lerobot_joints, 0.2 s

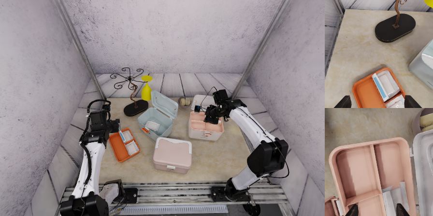R joints 11 95 89 -59 -8 -62, 384 -210 212, 38 22 -90, 90 -30 31, 46. L joints 10 62 56 -35 5 3, 329 349 245, 75 5 -65, 7 -100 0, 60. Camera -121 75 900, 65 -2 -76, -2 -100 1
{"right_j1.pos": 10.8, "right_j2.pos": 94.7, "right_j3.pos": 88.5, "right_j4.pos": -59.2, "right_j5.pos": -7.5, "right_j6.pos": -62.2, "right_grip.pos": 50, "left_j1.pos": 9.7, "left_j2.pos": 62.2, "left_j3.pos": 56.5, "left_j4.pos": -35.3, "left_j5.pos": 4.6, "left_j6.pos": 3.3, "left_grip.pos": 65}

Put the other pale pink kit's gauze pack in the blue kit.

{"right_j1.pos": 5.8, "right_j2.pos": 97.7, "right_j3.pos": 92.0, "right_j4.pos": -64.1, "right_j5.pos": -10.1, "right_j6.pos": -72.4, "right_grip.pos": 51, "left_j1.pos": 9.7, "left_j2.pos": 62.2, "left_j3.pos": 56.5, "left_j4.pos": -35.3, "left_j5.pos": 4.6, "left_j6.pos": 3.3, "left_grip.pos": 66}
